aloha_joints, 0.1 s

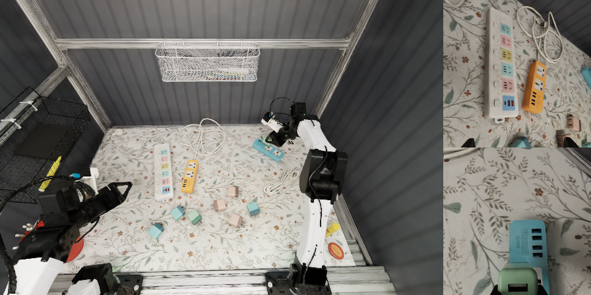R joints -8 134 120 -51 -30 -49, 553 -294 109, 41 45 -79, 74 -67 0, 26. L joints 5 38 36 -33 22 -30, 255 267 207, 79 -30 -53, 9 -80 59, 67. Camera -52 -61 793, 63 -1 -77, -2 -100 0
[0.091, 0.670, 0.635, -0.568, 0.378, -0.516, 0.70, -0.138, 2.344, 2.091, -0.891, -0.522, -0.853, 0.27]

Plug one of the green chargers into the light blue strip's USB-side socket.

[0.093, 0.670, 0.635, -0.568, 0.378, -0.515, 0.72, -0.149, 2.344, 2.075, -0.890, -0.531, -0.866, 0.11]
